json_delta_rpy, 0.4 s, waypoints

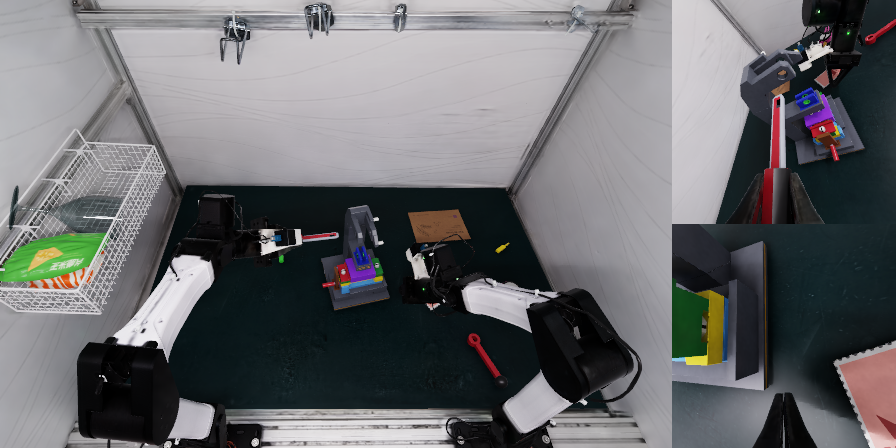R 342 -135 44, 44 39 -81, 19 -92 -34, 0. L 355 137 249, 40 -82 -41, -81 -10 -58, 22. Camera -121 56 877, 64 -1 -77, -1 -100 1

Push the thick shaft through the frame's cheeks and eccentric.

{"right": {"position": {"x": 5.9, "y": 10.3, "z": 6.6}, "rotation": {"roll": 1.4, "pitch": -1.0, "yaw": 1.5}}, "left": {"position": {"x": -0.2, "y": 0.0, "z": -0.3}, "rotation": {"roll": 0.0, "pitch": 0.1, "yaw": 0.0}, "grip": 0.09}}
